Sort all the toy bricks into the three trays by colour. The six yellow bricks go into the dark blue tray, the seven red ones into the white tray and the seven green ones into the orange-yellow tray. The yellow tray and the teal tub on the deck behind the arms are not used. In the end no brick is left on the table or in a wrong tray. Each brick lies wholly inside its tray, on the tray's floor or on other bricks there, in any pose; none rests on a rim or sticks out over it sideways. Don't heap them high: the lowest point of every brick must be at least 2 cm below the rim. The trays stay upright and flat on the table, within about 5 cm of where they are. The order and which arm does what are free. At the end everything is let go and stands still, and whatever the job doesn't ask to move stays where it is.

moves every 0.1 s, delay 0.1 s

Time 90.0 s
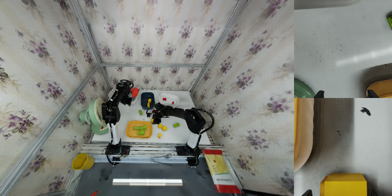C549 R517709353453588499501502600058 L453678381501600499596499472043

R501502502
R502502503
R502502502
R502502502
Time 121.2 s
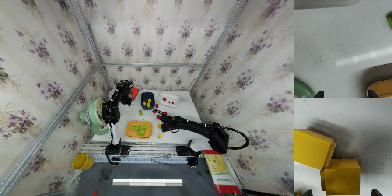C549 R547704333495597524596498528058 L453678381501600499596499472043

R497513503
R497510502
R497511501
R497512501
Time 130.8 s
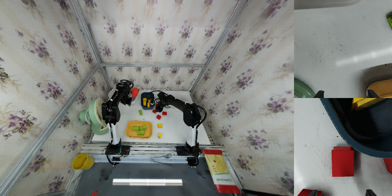C549 R529699383468593515540499592047 L453678381501600499596499472043

hold
hold
hold
hold
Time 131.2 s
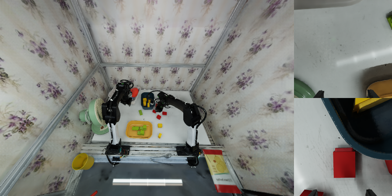C549 R528699383467593515540500592047 L453678381501600499596499472043

R497511502
R495519504
R494521504
R494523503
R494519503
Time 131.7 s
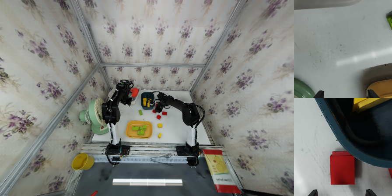C549 R528704384467593514540500592047 L453678381501600499596499472043

R493516503
R493514503
R493513501
R494512500
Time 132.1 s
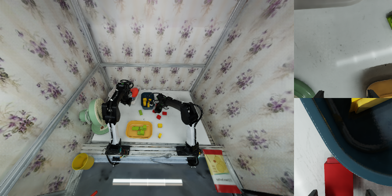C549 R527708385467593515540499592047 L453678381501600499596499472043

R494512499
R494512499
R494512499
R496510498
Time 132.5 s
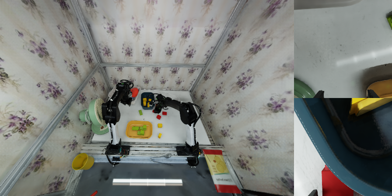C549 R526710386466593516540499592047 L453678381501600499596499472043

R497508498
R497506498
R497505498
R498505498
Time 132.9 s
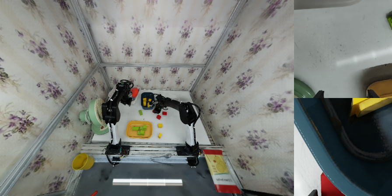C549 R525711385466593515540499592047 L453678381501600499596499472043

R498505498
R498504498
R499503499
hold
hold
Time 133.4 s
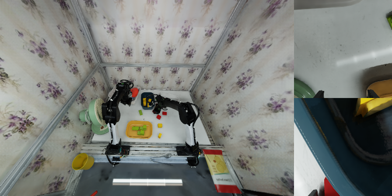C549 R524712385467593514540500592047 L453678381501600499596499472043

hold
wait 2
R501498501500500499460
R500497501500500500460
R504482502501501500470
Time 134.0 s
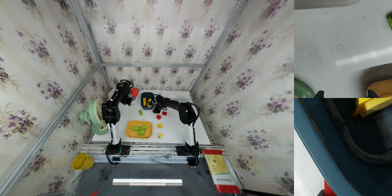C549 R525712385467593515540499592031 L453678381501600499596499472043

R508468502502501501470
R511458503502502501470
R513445507502508501490
R514433512502514501490
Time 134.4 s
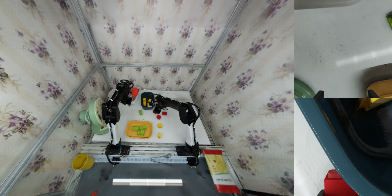C549 R526709384469594513541501591031 L453678381501600499596499472043

R513439513503514501490
R520446513501518500490
R527453513498520498490
R533458519498524498490
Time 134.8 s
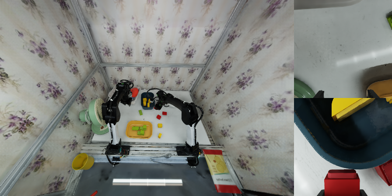C549 R529696389472594518555500584031 L453678381501600499596499472043

R536461523498525498490
R538473522497526497490
R538481521496526497490
R538490521495526497490
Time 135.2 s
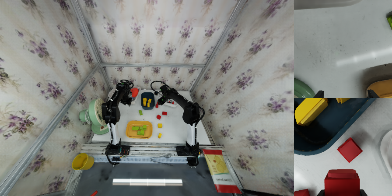C549 R540685398479594526576499565031 L453678381501600499596499472043

R538494521496526497490
R537495522497527498490
R537494523498527498490
R536493524500526498490
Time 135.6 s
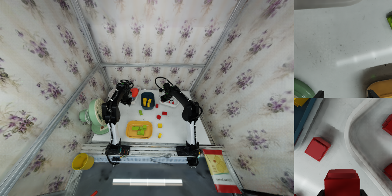C549 R549685405486595527588500547031 L453678381501600499596499472043

R536494525500526498490
R537496524501527499490
R537498525501527499490
R538501524502527499490
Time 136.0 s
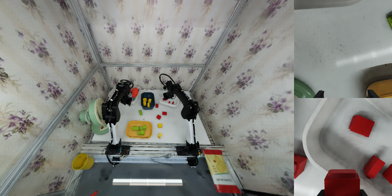C549 R558685413494595530597499523031 L453678381501600499596499472043

R538502526503527499490
R537507525503526500490
R536509526504526500490
R533516524504524500490
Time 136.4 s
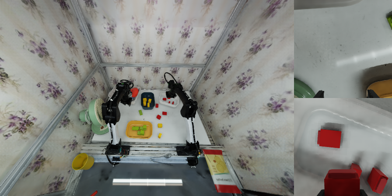C549 R569690421503595532600498495031 L453678381501600499596499472043

R530521524504522500490
R525525522505521500490
R521529521506520500490
R516530516506516499490
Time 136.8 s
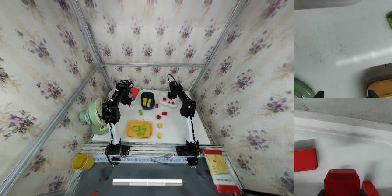C549 R575699425508594532598499478031 L453678381501600499596499472043

R513533513505513499490
R510528510504509499490
R509521510504506499490
R508511509503504499514
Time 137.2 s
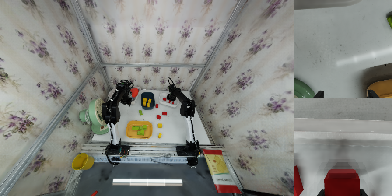C549 R576710426511594531595499470031 L453678381501600499596499472043

R508505509503503499513
R508486507504502499511
R508469506505502499500
R507453505506502499500
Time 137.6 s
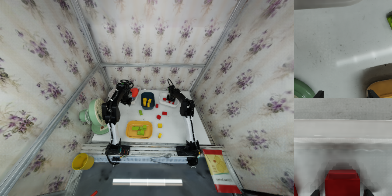C549 R576711426511594532595499469043 L453678381501600499596499472043

R507451505506502499500
R504446496504500499500
R501444485501499499500
R500442481
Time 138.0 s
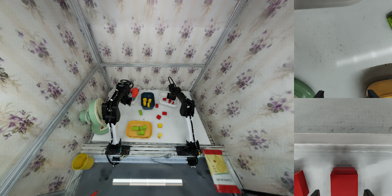C549 R576705426511594531595499469043 L453678381501600499596499472043

R495440476501498500508
R489441470501497500508
R484450463500496501512
R482461457498495501508
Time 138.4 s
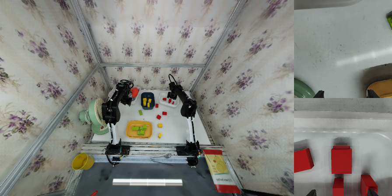C549 R572692417511595529596498472056 L453678381501600499596499472043

R483472456496495501511 L512506498502496501500
R483477458497496502508 L523512496505491502500
R483480458497496502500 L531516495508486502505
R482481458497496503500 L538512498513484502505
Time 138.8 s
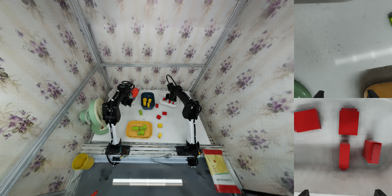C549 R566691404509597522597496477065 L459684377498600499598502479046

R481479460499496503500 L536508503517481501505
R480481460499496504500 L534508506519478501500
R481484461498496504500 L533510507520476500500
R480487463498496504500 L533511507520476500500
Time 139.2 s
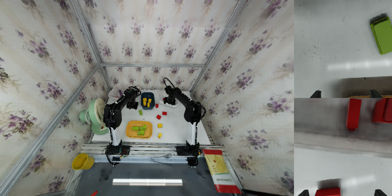C549 R560691392507598517598496482065 L469689375495599509600505493049

R481493464498497504500 L533510507520476499500
R483496464498497503500 L531508508519477498500
R488493475500498503500 L522502509516482498500
R490493482501499503500 L518501509515484498500
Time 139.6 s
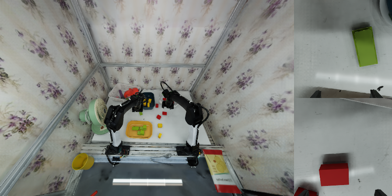C549 R555694380506599511599495487065 L480695373492598520599506510049

R492493487502500504500 L517501508514486498500
R494494488502500503500 L514502506512487498500
R495495491502499503500 L512502505510489498500
R495494495502499503500 L510502505509491498500
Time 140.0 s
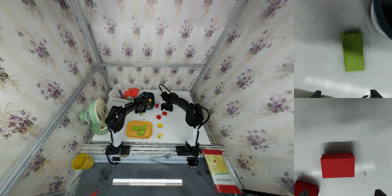C549 R553697377506599509599495488065 L484697373491596528598503522049

R497493497502499503500 L507502504508493499500
R498493498503500503500 L503504504506495500500
R498495498502500502500 L501504505505496500500
R499495498 L499504506504497500500
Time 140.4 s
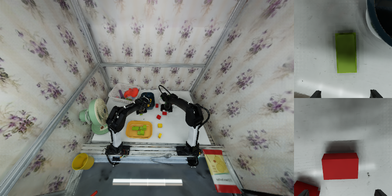C549 R553700376505600508599496488065 L486698374491595531596501527049

R498495500502499502500 L499506506504498501500
R499497500 L499508506503498501500
R500496499 L499507504502499502500
R500495499 L498506503
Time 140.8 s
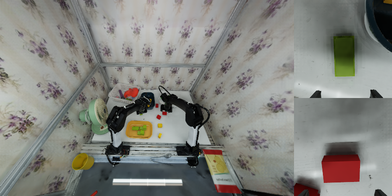C549 R552701377504599509599497487065 L487698375491594533596499527049

R500494499 L498507502
R500494498 L498507502
R501494498 L499507501
R501494497 L499507501
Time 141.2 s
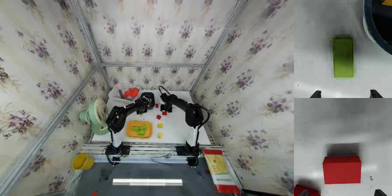C549 R552701377504599510599497487065 L486699375491594534596500528049

R501494498 L498506501
R501493498 L498504501
R500493499
R501493499
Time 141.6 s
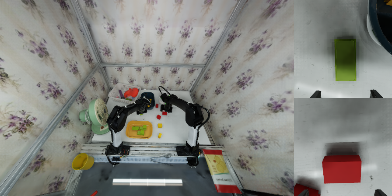C549 R552700376503599510599498488065 L486700376489594534596501528049

R501495500
R501498500
hold
hold
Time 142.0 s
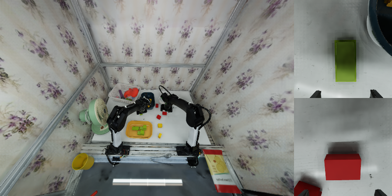C549 R552699376503599511599498488065 L486700376489593534596501528049

hold
R500511501 L499511503
R499519502 L498519506
R500521502 L498520507
R498520505 L499518508
R497520507 L499513510
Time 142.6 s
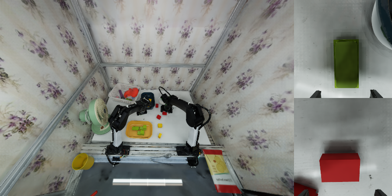C549 R552702376503599510599498489065 L486706376488594532596503528049

R498522506 L498511511
R499522504 L497510509
R499523503 L497509508
R499523503 L498508507
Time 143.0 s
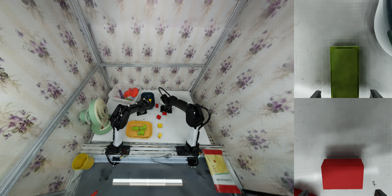C549 R552704376502599512599499489065 L485710378488594533596502529049

R499523503 L498508507
R499520502 L498506505
R499520502 L498505505
R500520502 L498505505
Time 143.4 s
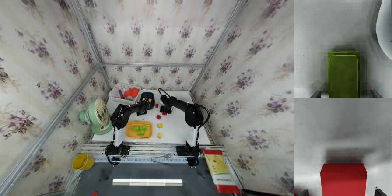C549 R552706377502599512599499489065 L485712379488593534596501529049

R500519502 L498504504
R500518501 L498503503
R500516501 L498501502
R500515501 L498501502
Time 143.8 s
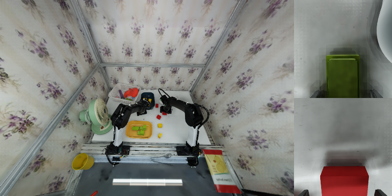C549 R551707377502599512599499489065 L485713380489593534596501529049

R501515501 L498501501
R501513500 L498501501
R501507500
R501502501
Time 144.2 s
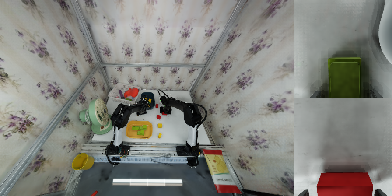C549 R551711377503599510599498489065 L485713380489593534596501528049

hold
hold
hold
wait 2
R499498500500500500460 L501499499500500499460
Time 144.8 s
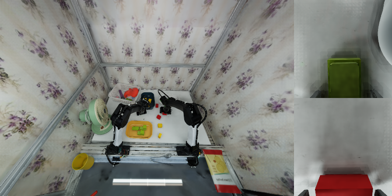C549 R552711377503599510599498489056 L485713380489593534596501528040

R499497500501500501460 L501497500501500499460
R499477501503500501460 L500480501502500499470
R499456503504500502460 L500463501503500499471
R503438510506500502460 L499446496504502498471
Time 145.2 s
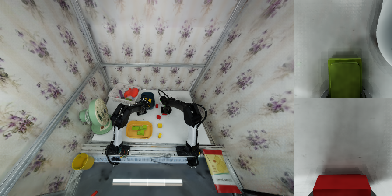C549 R552710377503600509599498489047 L485713380489594533596501528030

R506423518509500503490 L499430493505504498490
R513429524509500503490 L499431488506505498490
R518444524507500501490 L497441483505505498490
R521462524505499499490 L495459474503506499490
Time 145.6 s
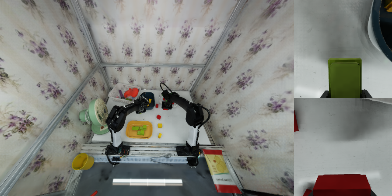C549 R554691386500598518599503488047 L484696377493593536597498524030

R521474526504499499490 L495470468501506500490
R520485529503498498490 L494480463501507501490
R520493532503498498490 L495483462501507500490
R519496533503498498490 L495486463502507500490
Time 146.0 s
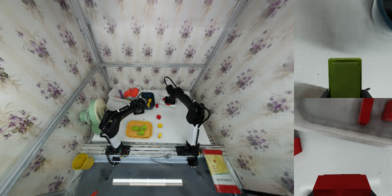C549 R561686396500597523599503487047 L480692366494593535598500519030

R518495535504498499490 L495487465503507499490
R518495536505498499490 L496489466503507499490
R517496536506498500490 L496490466503507499490
R517498536505498500490 L496490467503506499490
